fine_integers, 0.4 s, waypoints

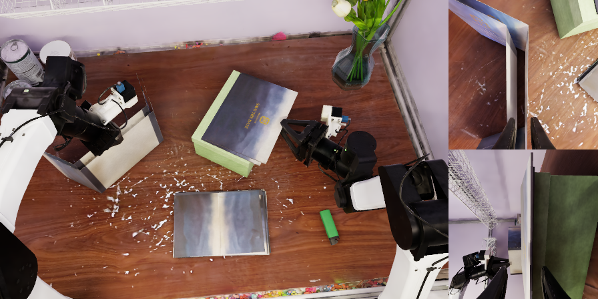R 434 -134 104, 62 78 -9, -5 -7 -100, 38. L 385 251 158, 25 -24 -94, -70 -72 0, 19. Camera 9 -6 874, 43 2 -90, 1 -100 -2
43437,-13374,10429,-15904,5562,-5152,3837,38500,25062,15763,27488,-11170,4984,1927

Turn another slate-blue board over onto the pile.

43585,-13516,10759,-15740,5526,-5311,3794,38125,25118,14175,27561,-11221,4866,1808
